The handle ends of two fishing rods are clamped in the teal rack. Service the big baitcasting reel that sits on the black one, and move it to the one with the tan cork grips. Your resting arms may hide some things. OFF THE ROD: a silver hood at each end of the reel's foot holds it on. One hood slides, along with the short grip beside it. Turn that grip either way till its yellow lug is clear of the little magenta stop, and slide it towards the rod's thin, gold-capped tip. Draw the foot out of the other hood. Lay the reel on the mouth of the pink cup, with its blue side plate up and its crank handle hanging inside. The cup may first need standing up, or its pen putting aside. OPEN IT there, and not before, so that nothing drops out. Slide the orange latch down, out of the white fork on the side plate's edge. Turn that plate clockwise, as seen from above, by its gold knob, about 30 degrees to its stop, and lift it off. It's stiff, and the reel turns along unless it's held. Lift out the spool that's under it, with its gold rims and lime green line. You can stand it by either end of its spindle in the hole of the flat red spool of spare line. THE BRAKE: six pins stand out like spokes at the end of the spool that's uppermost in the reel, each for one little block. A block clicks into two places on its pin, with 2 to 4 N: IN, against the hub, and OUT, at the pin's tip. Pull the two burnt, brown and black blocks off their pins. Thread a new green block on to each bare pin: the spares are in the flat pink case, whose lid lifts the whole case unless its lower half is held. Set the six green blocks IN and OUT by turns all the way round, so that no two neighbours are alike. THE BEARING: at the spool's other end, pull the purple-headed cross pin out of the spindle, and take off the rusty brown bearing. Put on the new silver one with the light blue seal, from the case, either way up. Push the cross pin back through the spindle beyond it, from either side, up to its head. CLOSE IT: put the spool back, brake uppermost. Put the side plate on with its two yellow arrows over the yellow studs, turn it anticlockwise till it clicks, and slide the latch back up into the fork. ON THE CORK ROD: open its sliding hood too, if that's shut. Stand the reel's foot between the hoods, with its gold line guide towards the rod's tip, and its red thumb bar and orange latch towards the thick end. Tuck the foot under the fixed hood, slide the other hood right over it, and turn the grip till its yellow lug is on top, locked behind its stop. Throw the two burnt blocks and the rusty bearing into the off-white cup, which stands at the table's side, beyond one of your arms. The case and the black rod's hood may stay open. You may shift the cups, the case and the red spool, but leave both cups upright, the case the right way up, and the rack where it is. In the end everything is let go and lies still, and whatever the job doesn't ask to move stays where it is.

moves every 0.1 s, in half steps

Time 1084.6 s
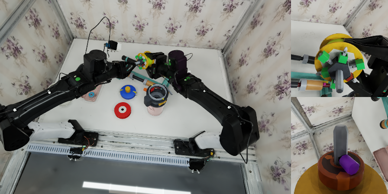C560 R501640381431526568496592461060 L486633368572531562567447448025

hold
R500500500500500500490
hold
R500498500500500500504
hold
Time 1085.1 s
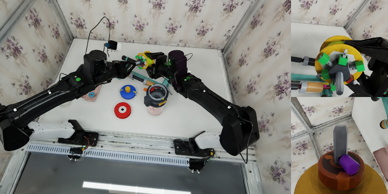C560 R501640381431526568496592461060 L487633368572530563567448448025

R500498500500500500490
hold
R500500500500500500504
hold
R500500500500500500490
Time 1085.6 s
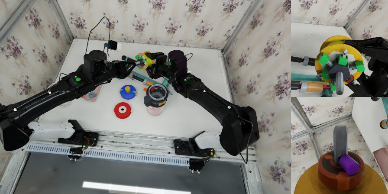C560 R501640381431526568496592461060 L487633368572530562567448448025

L509506505
R500500500500500500504 L515508511
L520508516
L522502520
R500500500500500500490 L522492522504498496500
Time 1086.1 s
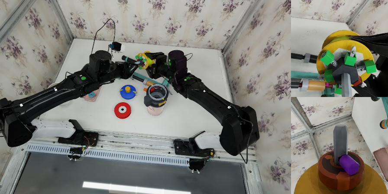C560 R501640381431526568496592461060 L489638370571534561569448449025

L524486522505498493500
R500500500500500500504 L518478516507498493500
L509470511507498491500
R500500500500500500490 L503466508507498491500
L501468506507498493500
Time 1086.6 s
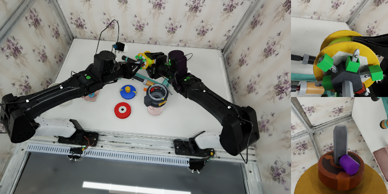C560 R501640381431526568496592461060 L492640372572534561568448449025

R500500500500500500504 L501470506505498493500
L500472504505498493500
R500498500500500500490 L500472504505498493500
L498476504504498496500
R500500500500500500504 L498480502
